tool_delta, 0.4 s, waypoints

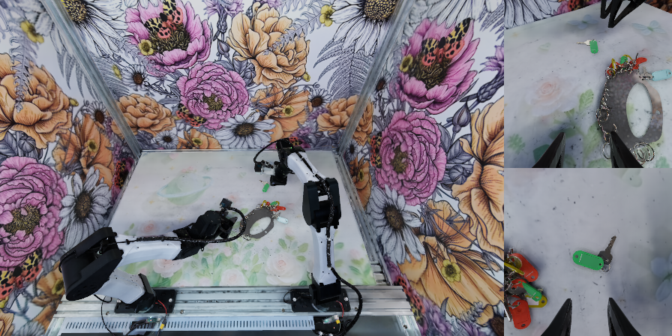R 95 801 603, -29 94 19, 16 -15 98, 33. L -91 786 411, 46 52 72, 83 2 -55, 40. Camera 885, 0 76 65, 100 0 0

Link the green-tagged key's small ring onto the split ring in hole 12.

R489517525492515444501 L489592536482485516499
